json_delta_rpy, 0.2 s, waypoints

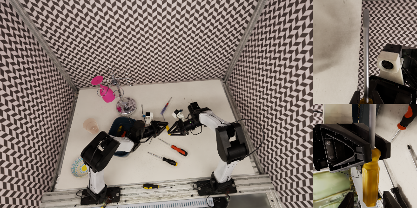R 276 -91 127, -17 91 -39, 7 -38 -92, 34. L 332 -68 120, 38 -91 -17, 6 -16 99, 14. Camera -93 -8 993, 55 -1 -84, -7 -100 -3

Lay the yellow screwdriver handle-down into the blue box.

{"right": {"position": {"x": 18.8, "y": -24.6, "z": 8.1}, "rotation": {"roll": -1.7, "pitch": -0.9, "yaw": -2.2}}, "left": {"position": {"x": -5.0, "y": 14.6, "z": 3.9}, "rotation": {"roll": 0.2, "pitch": -0.4, "yaw": -0.3}, "grip": 0.00}}
